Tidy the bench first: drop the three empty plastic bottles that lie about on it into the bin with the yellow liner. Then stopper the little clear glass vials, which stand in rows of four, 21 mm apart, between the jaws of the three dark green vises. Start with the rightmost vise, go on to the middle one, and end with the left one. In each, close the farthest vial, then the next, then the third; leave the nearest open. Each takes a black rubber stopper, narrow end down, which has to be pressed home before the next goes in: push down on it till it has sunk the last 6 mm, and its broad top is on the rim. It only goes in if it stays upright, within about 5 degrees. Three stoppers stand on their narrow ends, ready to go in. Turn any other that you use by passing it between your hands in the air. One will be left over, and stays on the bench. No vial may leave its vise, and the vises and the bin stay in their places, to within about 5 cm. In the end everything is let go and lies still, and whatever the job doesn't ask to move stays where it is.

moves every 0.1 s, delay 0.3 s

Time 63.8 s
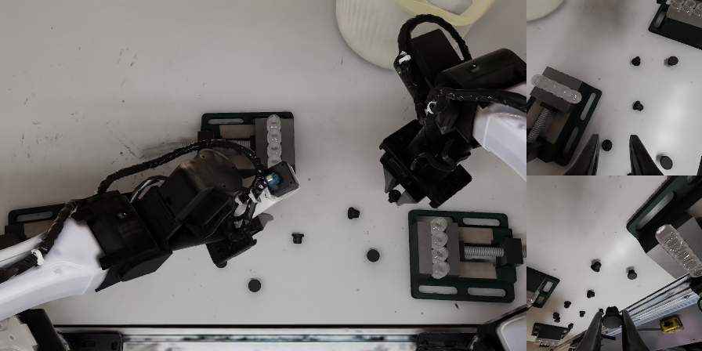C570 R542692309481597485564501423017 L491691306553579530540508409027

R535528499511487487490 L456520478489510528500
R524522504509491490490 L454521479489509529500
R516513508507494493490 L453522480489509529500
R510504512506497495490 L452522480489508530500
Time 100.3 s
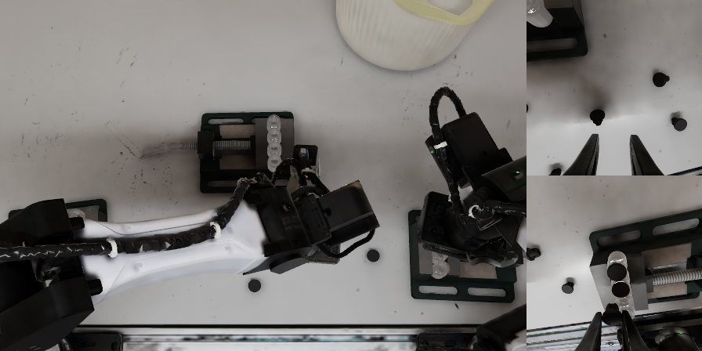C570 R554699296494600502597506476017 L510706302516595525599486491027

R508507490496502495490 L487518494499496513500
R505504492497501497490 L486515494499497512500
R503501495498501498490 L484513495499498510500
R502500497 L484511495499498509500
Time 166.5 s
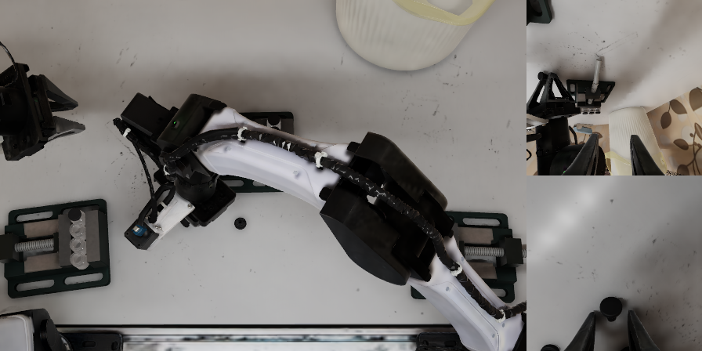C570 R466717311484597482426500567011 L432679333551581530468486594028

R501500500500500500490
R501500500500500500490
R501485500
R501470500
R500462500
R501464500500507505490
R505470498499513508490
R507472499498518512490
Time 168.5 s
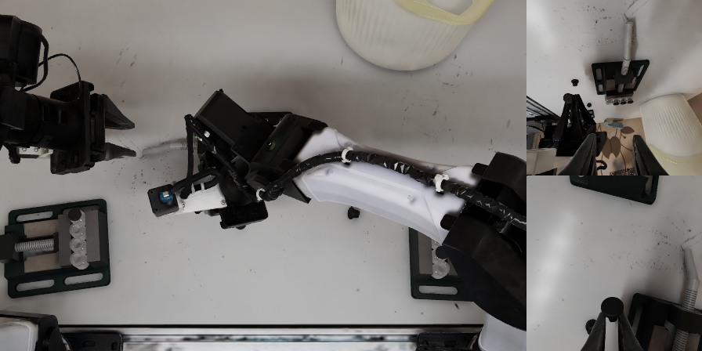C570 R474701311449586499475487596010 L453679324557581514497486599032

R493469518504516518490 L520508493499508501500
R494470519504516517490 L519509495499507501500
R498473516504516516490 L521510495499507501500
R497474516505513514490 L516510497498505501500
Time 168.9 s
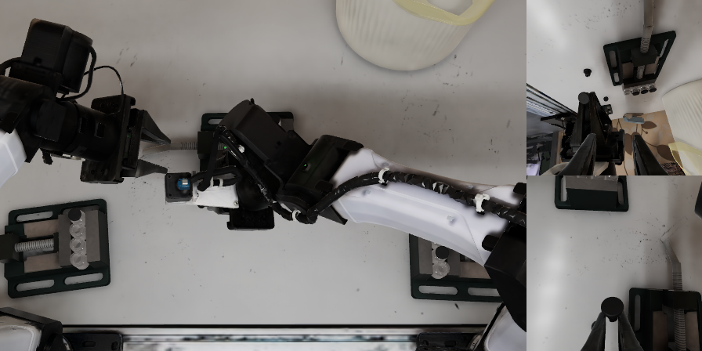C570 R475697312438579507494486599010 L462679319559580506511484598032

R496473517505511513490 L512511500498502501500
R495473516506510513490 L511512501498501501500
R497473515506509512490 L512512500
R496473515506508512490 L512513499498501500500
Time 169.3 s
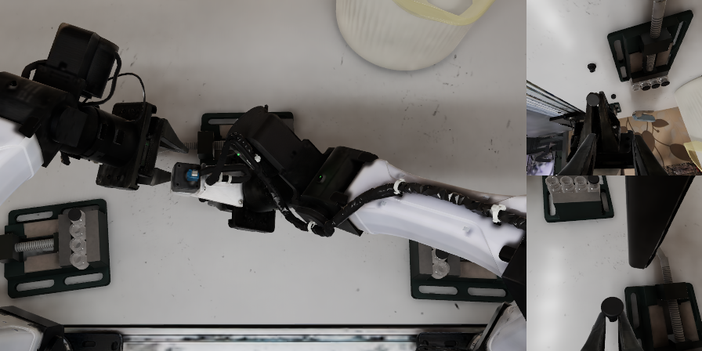C570 R476696312435575514506487599010 L467680317559581502519484597032

R495471516506508512490 L511513499
R495472515507507512490 L512512500497501500500
R496473515507507512490 L513512499
R495473515507507512490 L511511499
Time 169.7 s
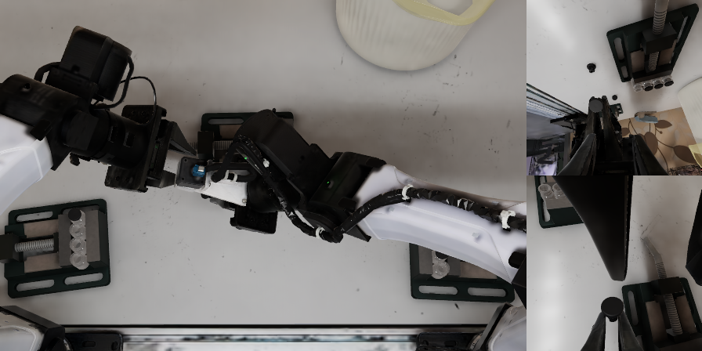C570 R477695313434573517512488599010 L469682317558581502520483597032

R493473515507505511490 L508509500
R492473515507504511490 L507507500
R492473514507504510490 L506507499
R492473514507504510490 L506507499
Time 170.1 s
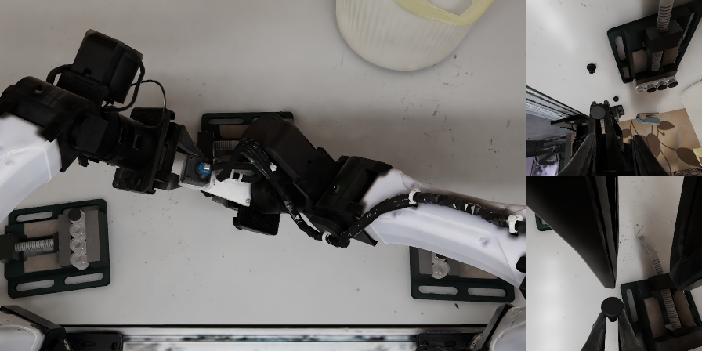C570 R478695313433572519516489598010 L471683317558582501521484596032

R492474514507503510490 L506507498
R492476512507502509490 L505506498
R494483509505502507490 L503503499
R497492505503501503490
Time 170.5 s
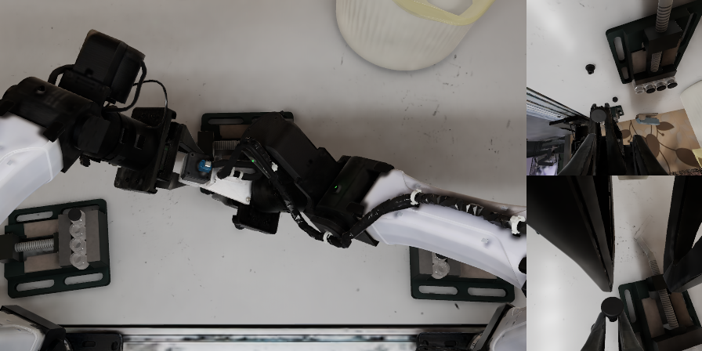C570 R478692314431569522518488598010 L471684317558582501521485597032

R499498503
L498501500
R501502500 L498501500
R501502499
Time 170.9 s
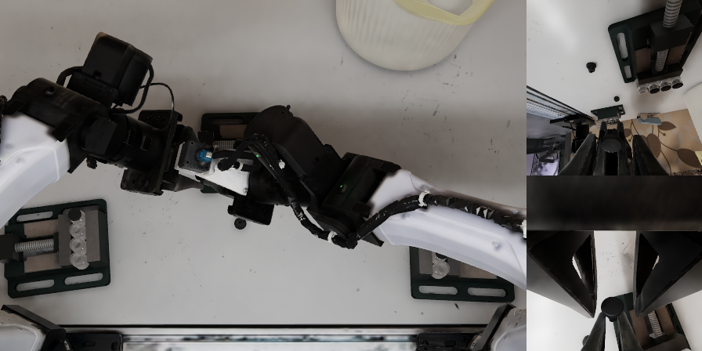C570 R476688317427564526521484597010 L473685316559581499521485597032

R501502499
R501502499
R501502499
R501502499
R501502499
R501502499
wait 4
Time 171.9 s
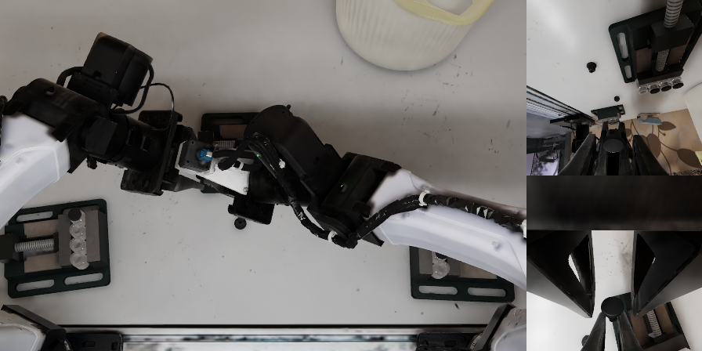C570 R476688317428564526521484597010 L473685316559581499521486597032

hold
hold
L500500500501500500467
L500500501501500500467
L500500501501500500484
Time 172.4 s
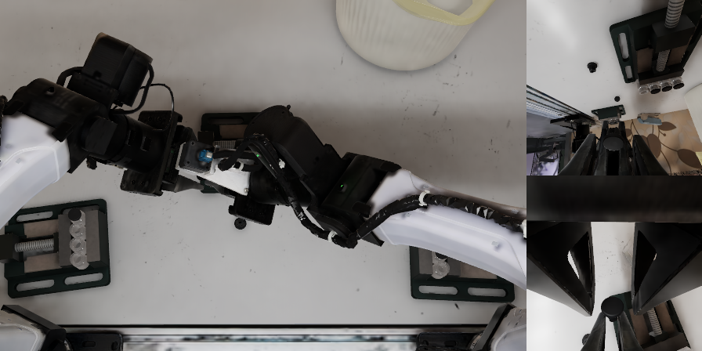C570 R476688316428565526520484597010 L473685316559581499521486597032

L499500501501500500484
L500500501501500500484
R499500500500500501518
R499499500500500501518
R499499500500500501515
L500499502
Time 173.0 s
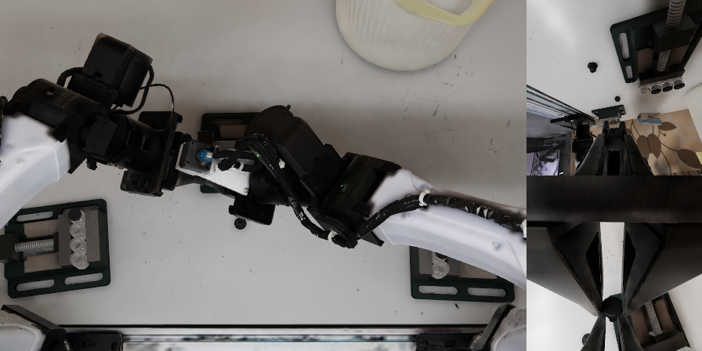C570 R476688316428565526521484597012 L473685316559581499521486597017

L500498502
L500498502
R511491496 L493502503
R523483492 L487506505
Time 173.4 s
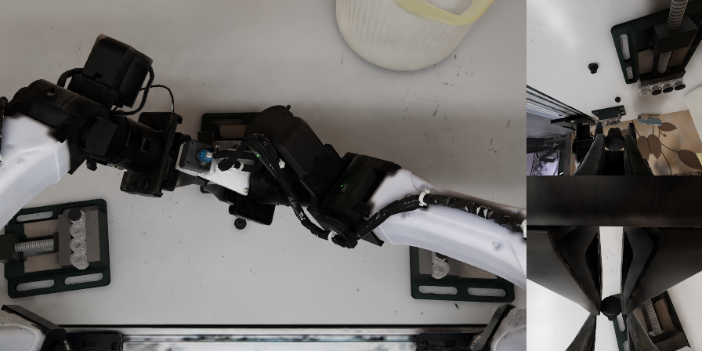C570 R476688316428565526521484597027 L472685316559581499521486597017

R523484492 L487506504
R530493491498498495500 L482508500502508504490
R534509489495496488500 L477509496503515508490
R544525489492495482500 L468511491504520512490
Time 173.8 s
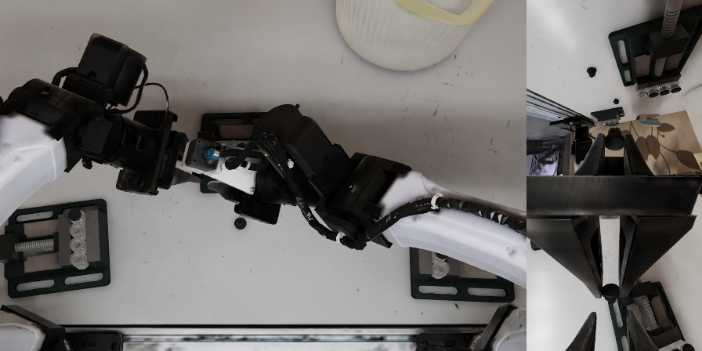C570 R480683316427562528523483596027 L469687318558581500520485597017

R548529488491494481500 L464510488505522514490
R548531487491494481500 L463506486507524515490
R548533485491493481500 L462505484507525515490
R548534483490493481500 L461504484507525516490
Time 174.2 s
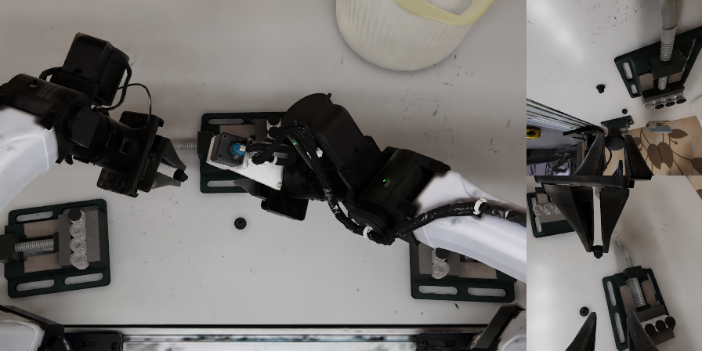C570 R490684317433569526520483596027 L461690316551586496535484592017

R549535483490492481500 L460503483507525516490
R548534483490492482500 L460503481507525516490
R548533482490492482500 L459505479506525517490
R547534481489492482500 L458508477505525517490
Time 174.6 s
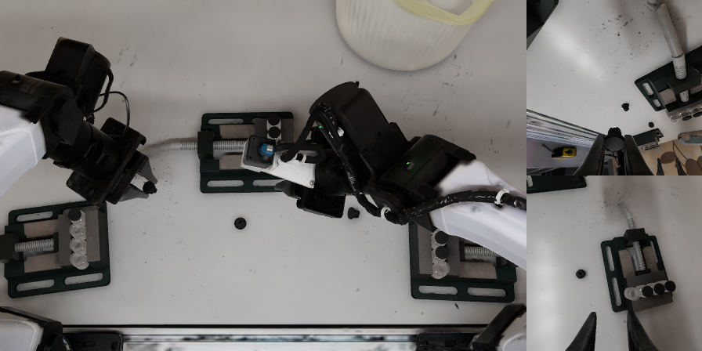C570 R503691317444580521515485598027 L451692314537593494556483581017

R547534480489492482500 L458509478505524517490
R535528481490494485500 L469506483503518513490
R533529481489494485500 L472505486503517512490
R532530482490495485500 L475506487502516511490
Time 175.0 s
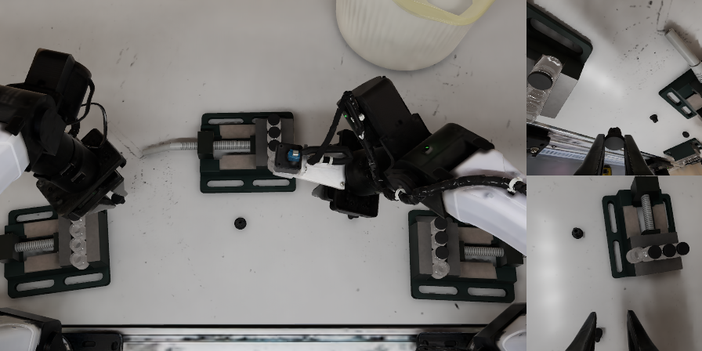C570 R515697317455588515509488599027 L440694310522597495575486565017

R534530484490496485500 L474507487502515511490
R529526484491497487500 L480505490501511509490
R524524484491497488500 L484505493501509508490
R520524484491497489500 L487507494501508507490
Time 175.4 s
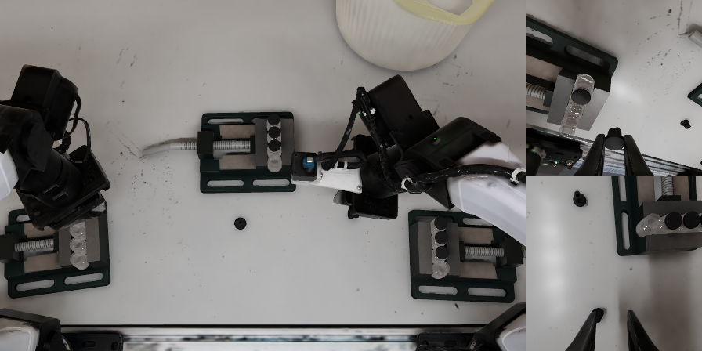C570 R522702316462592510505491599027 L433696306512599496585492552017

R519525483491498489500 L488508494501507506490
R519524483491498490500 L489507496501506505490
R518522484492498491500 L491505498502505505490
R517521486493498491500 L491505498502505505490
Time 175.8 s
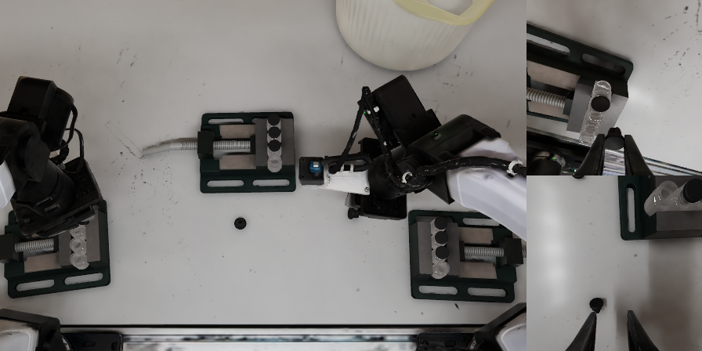C570 R525706316467594508502493600027 L430698304506600497589496545017

R516521486493499491500 L491505497501505505490
R515520486493499492500 L492505498501505504490
R514517487493499493500 L494503498501503504490
R513514487493499493500 L495502499500502503490
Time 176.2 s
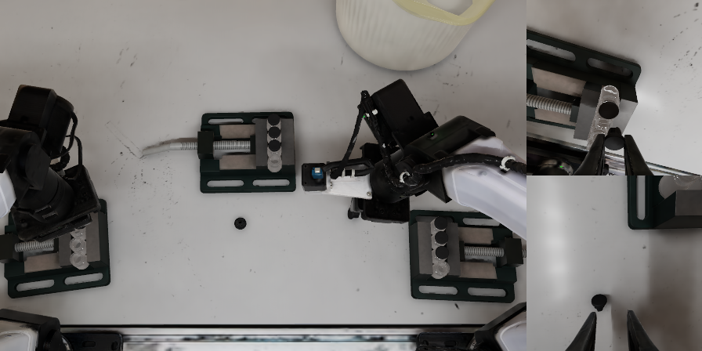C570 R527709315470595506501494600027 L429700304503600498591498541017

R512512487494499494500 L495500499
R511511487494499494500 L496500499
R511511487494500494500 L496499498
R511511486493500494500 L496499498
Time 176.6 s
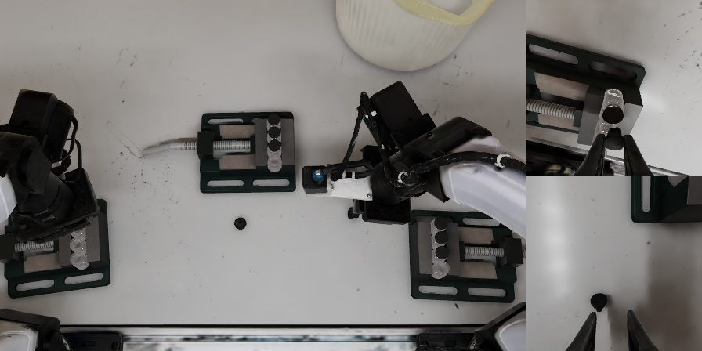C570 R528710315472596505500495600027 L428700304502600499592499539017

R510510486494500495500 L497500498
R508507488495500496500 L498499498
R505503493497500498500 L498499498
R502500497
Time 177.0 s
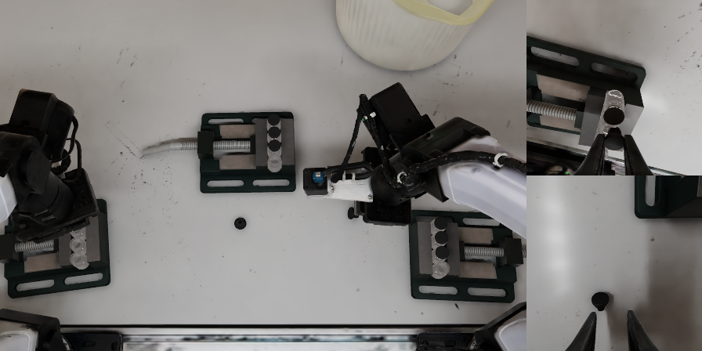C570 R529712314474597503500497600027 L428700304501600500592499538017

hold
hold
hold
hold
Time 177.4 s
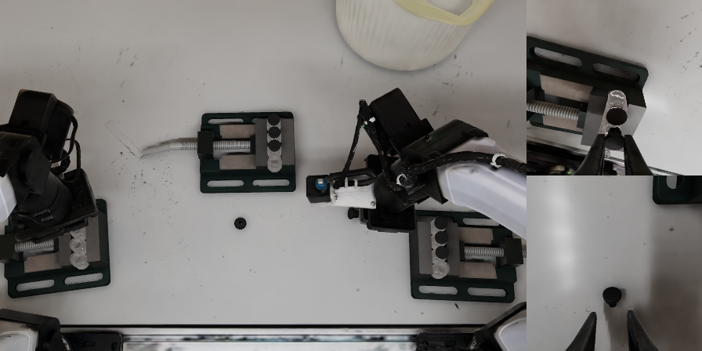C570 R531713311477597500500500600027 L427700304500600499592500538017

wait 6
R499505501 L500500500
R498511501 L499500500
R498514502
R499514501
R498509502 L500503498498500500490
R498504502 L500506497496500500490
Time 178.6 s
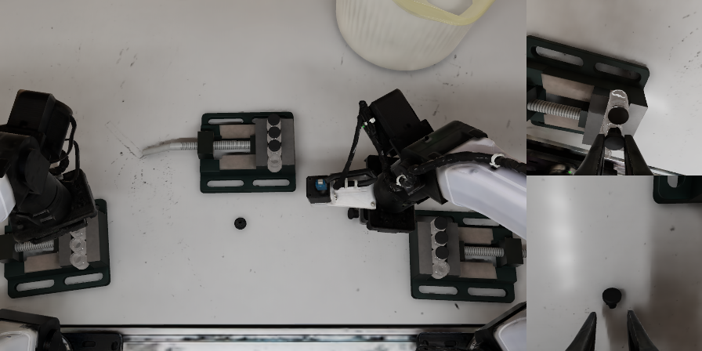C570 R531715311477597500500500600027 L427700304500600499592500539017

R498503502 L500506497495500500490
R499503500 L500506497495500500490
R499503500 L501506498499500500490
R500503499 L502506499503500499490
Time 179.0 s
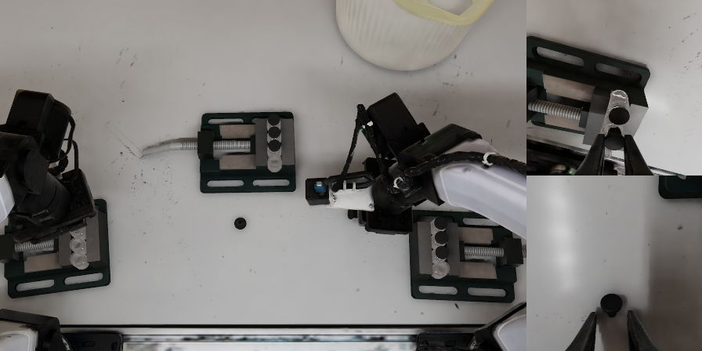C570 R530716312476597500500500600027 L427701304500600498592501539017

R500503499 L501513499503500499490
L501518498
L501521499
L501519499
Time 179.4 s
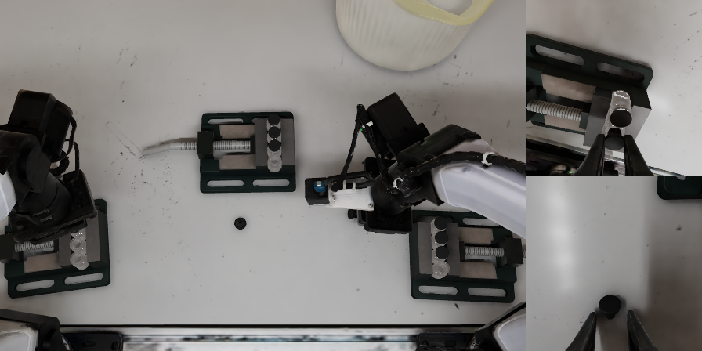C570 R530717312476597500500500600027 L426702303500600499592500539017

L501515499
L501515499
L501512499
L501509499
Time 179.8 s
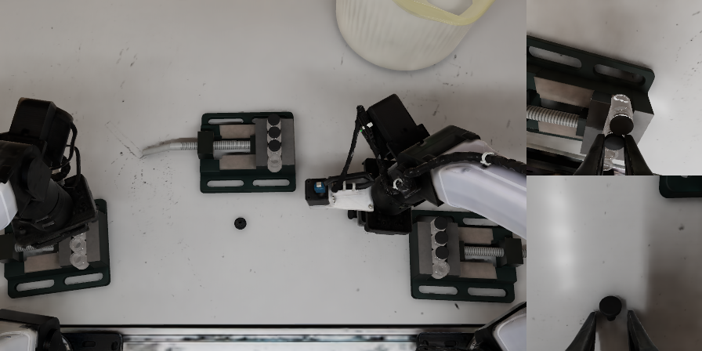C570 R530717312476597500500500600027 L427703303500600500592500539017

L501506499
L501503499
L501500499
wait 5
R500499500499500500473 L501501500499500500514
R500499500499500500473 L501501500499500500512
R500499500500500500489 L500501500500500500510
R500499500500500500490
R499499500500500500490
R499499500500500500490
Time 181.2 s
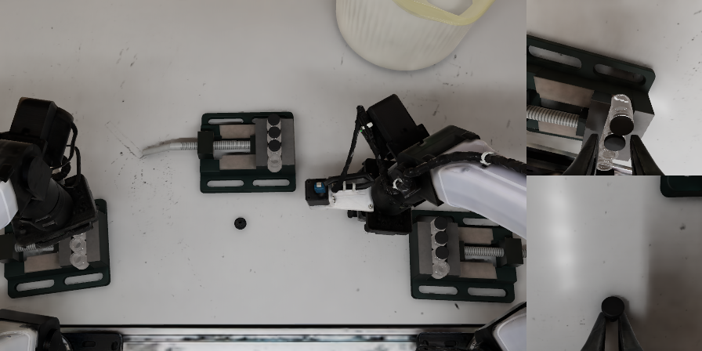C570 R531717312476597500500500600010 L427704303500600499592500539028

R500480500 L500476500
R500461500 L500453499
R489453499502503505490 L512449500497495497505
R478453497504507510490 L523459495492491493505
R471467489503510513490 L534480487484487491500
R464476486501512514490 L540491485481484489500
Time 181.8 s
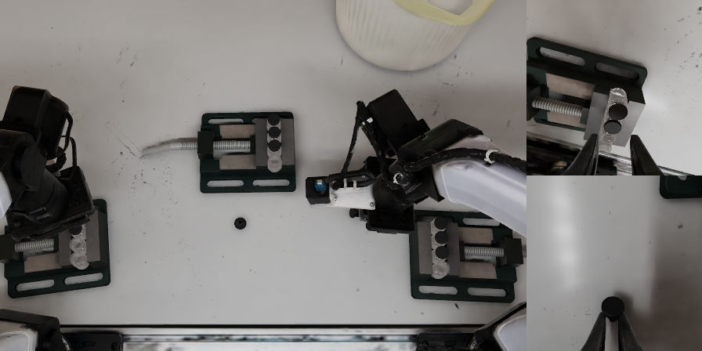C570 R530710313476597500501500600010 L427692306501600503592498539029

R460480488502514516490 L544493488482481488500
R459482491503516517490 L545492491484480488500
R457481494505517518490 L546491494484479488500
R455479497506517520490 L547491495484479488500
